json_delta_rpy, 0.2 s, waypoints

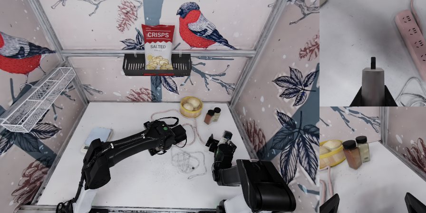R 355 -364 98, 92 -33 -24, -35 -94 -6, 94. L 289 7 136, 42 29 -86, 56 -83 -1, 26. Camera -88 -37 802, 70 2 -71, 2 -100 -1

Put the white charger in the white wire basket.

{"right": {"position": {"x": 0.1, "y": 0.0, "z": 0.1}}, "left": {"position": {"x": 26.5, "y": 20.7, "z": 39.8}, "rotation": {"roll": -2.8, "pitch": -2.1, "yaw": -1.5}, "grip": 0.00}}
